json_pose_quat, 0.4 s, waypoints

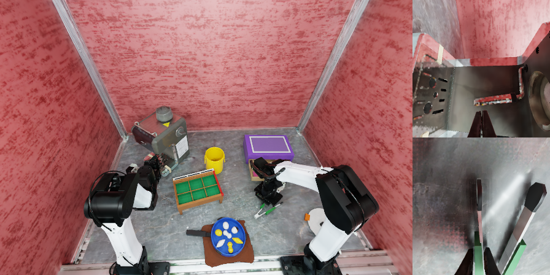R 240 -207 20, -10 -6 -99, -78 -62 11, 9. L 446 306 118, 99 8 -14, 15 -8 99, 0. Camera -99 62 803, 70 -1 -71, -4 -100 -2
{"right": {"position": [0.240, -0.207, 0.020], "rotation": [0.048, 0.898, -0.436, -0.032], "gripper": 0.009}, "left": {"position": [0.446, 0.306, 0.118], "rotation": [0.423, 0.535, 0.533, 0.501], "gripper": 0.000}}

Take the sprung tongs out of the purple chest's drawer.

{"right": {"position": [0.240, -0.206, 0.020], "rotation": [0.047, 0.899, -0.435, -0.032], "gripper": 0.024}, "left": {"position": [0.398, 0.302, 0.120], "rotation": [0.386, 0.567, 0.502, 0.527], "gripper": 0.054}}
